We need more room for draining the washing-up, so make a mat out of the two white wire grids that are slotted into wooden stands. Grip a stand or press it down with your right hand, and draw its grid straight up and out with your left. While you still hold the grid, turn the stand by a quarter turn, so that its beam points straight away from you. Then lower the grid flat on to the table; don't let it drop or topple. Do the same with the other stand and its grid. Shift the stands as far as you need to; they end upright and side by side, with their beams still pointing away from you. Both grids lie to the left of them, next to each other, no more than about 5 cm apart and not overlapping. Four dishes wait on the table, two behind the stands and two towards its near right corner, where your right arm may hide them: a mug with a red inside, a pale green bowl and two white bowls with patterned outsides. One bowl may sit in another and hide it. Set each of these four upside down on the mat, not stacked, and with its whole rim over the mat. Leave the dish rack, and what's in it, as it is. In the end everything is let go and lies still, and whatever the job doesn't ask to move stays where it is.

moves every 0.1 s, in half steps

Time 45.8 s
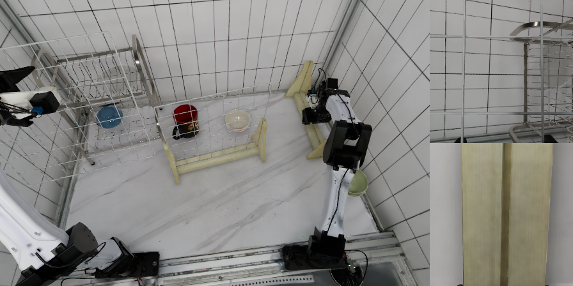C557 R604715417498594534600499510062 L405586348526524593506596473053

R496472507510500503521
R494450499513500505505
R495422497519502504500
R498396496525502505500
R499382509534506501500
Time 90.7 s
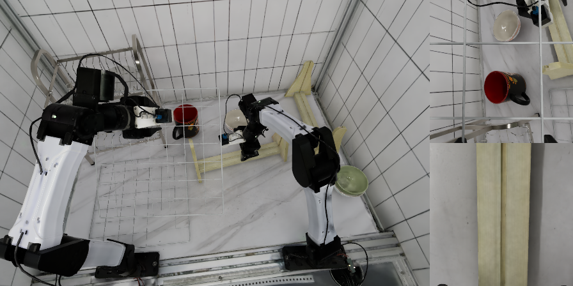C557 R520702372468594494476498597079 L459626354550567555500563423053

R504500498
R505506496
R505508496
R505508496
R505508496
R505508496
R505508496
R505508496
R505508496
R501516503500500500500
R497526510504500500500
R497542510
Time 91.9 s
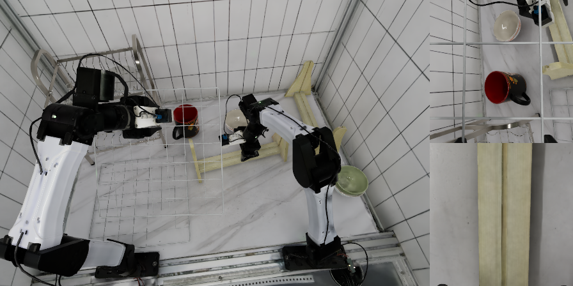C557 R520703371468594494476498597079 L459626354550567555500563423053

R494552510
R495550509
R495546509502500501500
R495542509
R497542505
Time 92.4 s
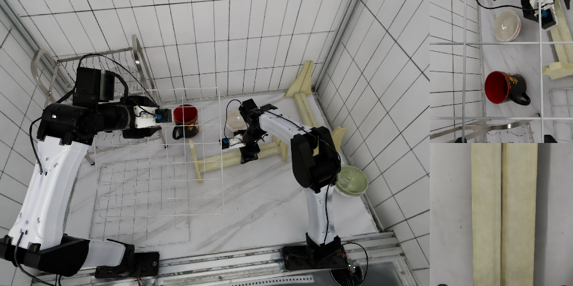C557 R520708372467594496476496597079 L459626354550567555500563423053

R497546501497500498500
R498546499
R497540501
R498538499
R498538499497500498500
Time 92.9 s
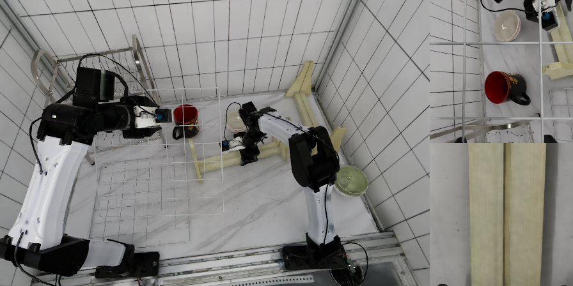C557 R520712371467594495476496597079 L459626354550567555500563423053

R499538497
R499534497
R498530499
R497526501
R497526501
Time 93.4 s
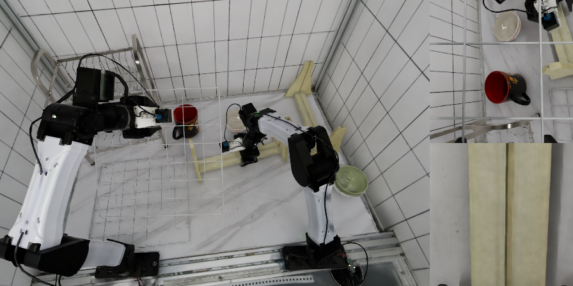C557 R521713371467594495476497597079 L459626354550567555500563423053

R498526499
R498522499
R498512499
hold
hold
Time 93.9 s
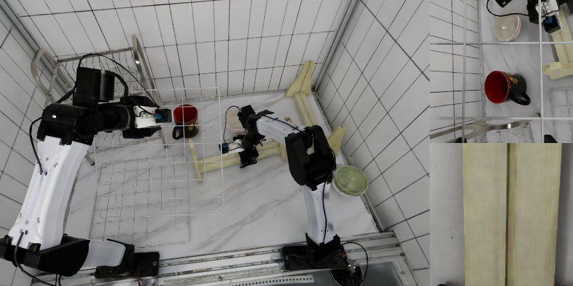C557 R520716371468594494476498597079 L459626354550567555500563423053

hold
hold
R503500499498500499460
R503500499498500499460
R503500499498500499460
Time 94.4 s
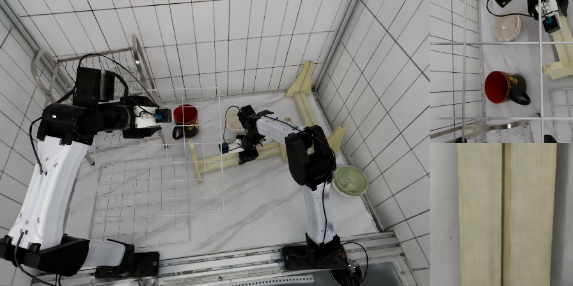C557 R520716371468594494476498597047 L459626354550567555500563423053

R503500499498500499460
R503500499498500499460
R503500499498500499460
R508492493495500497490
R515486486493498496490
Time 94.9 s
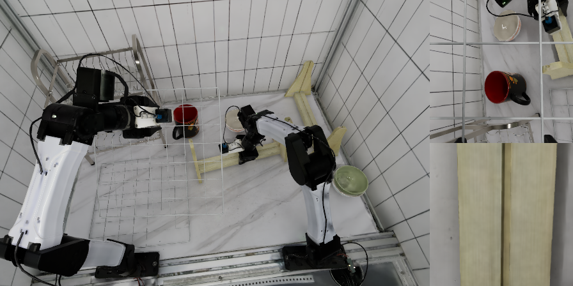C557 R520716371468594493476499597047 L459626354550567555500563423053

R524464486493498496490
R530442492493498496490
R532420505498504499490
R531402523505510503490
R531402534509522505490
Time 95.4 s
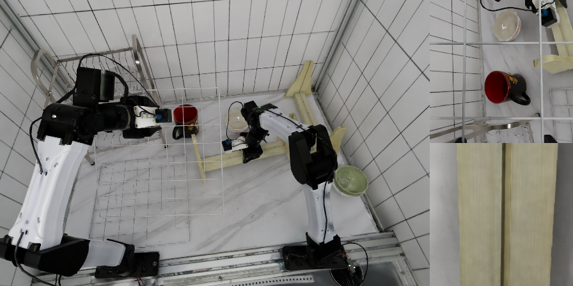C557 R525711370471595488478506597047 L459626354550567555500563423053

R529400538510532506490
R528402539512544507490
R529402542514552508490
R528404544515556506490
R528406547515558506490
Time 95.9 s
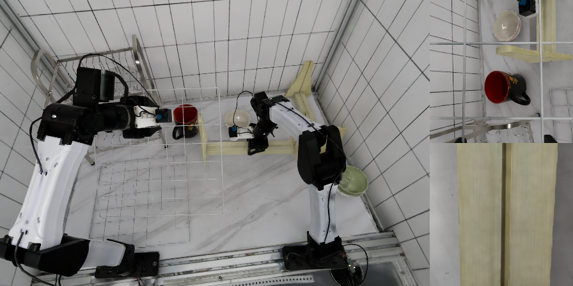C557 R531703375469595495505507600047 L459626354550567555500563423053

R529408549517558507490
R531408550517560507490
R533410551519560507490
R532410556521560508490
R531414558522560506490
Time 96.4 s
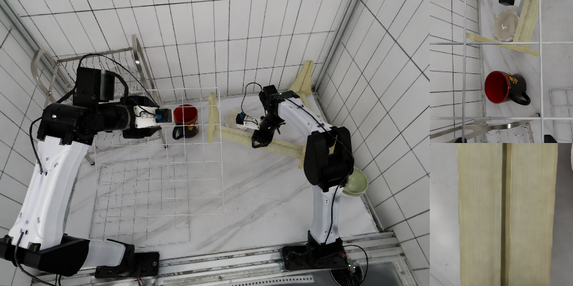C557 R537697379471596504539508592047 L459626354550567555500563423053

R533418559522560506490
R535422562524560507490
R537426563525560505490
R542428566526560506490
R546428568528558504490
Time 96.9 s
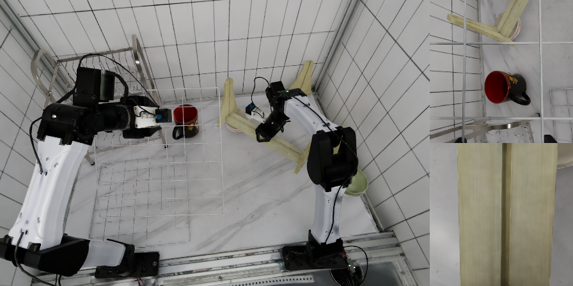C557 R544696384476596512568508573047 L459626354550567555500563423053

R551430571529558505490
R559434574530558504490
R568444574531558502490
R577452575530560501490
R582468573528556500490
